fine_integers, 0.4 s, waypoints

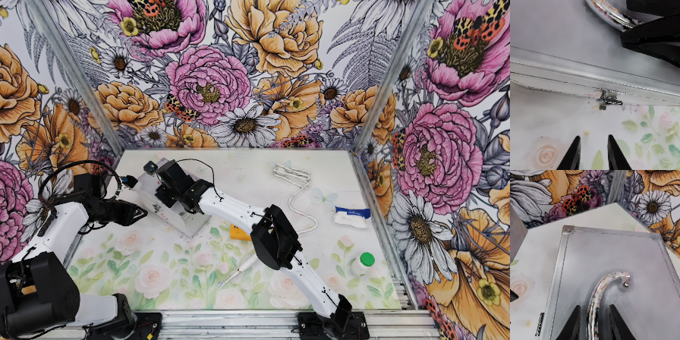R 386 241 176, 51 66 -55, 83 -55 11, 28. L 308 307 139, 44 -43 -79, -42 -87 25, 25. Camera -130 -69 868, 65 -1 -76, 0 -100 1
38554,24106,17611,-21583,-12420,-12394,2805,30786,30709,13878,26248,-4858,7579,2537

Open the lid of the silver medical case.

38728,24145,16729,-21794,-12618,-12482,2832,30789,30879,15374,23516,-580,7605,2576
